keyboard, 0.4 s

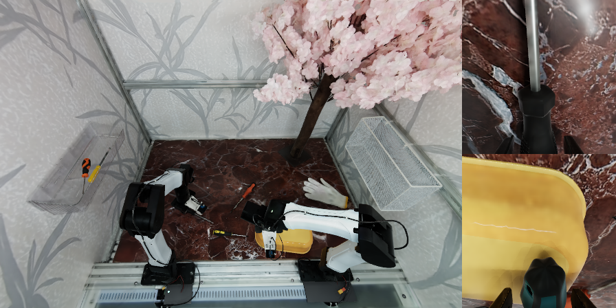R 147 798 284, 8 95 29, -100 8 4, 48. L -218 864 384, -3 99 -12, -44 -12 -89, 40. Camera 886, 0 77 64, 100 0 0

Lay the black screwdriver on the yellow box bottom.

R> a4 r44 s4 e4 j2 L> a1 r3 s8 k2 x25
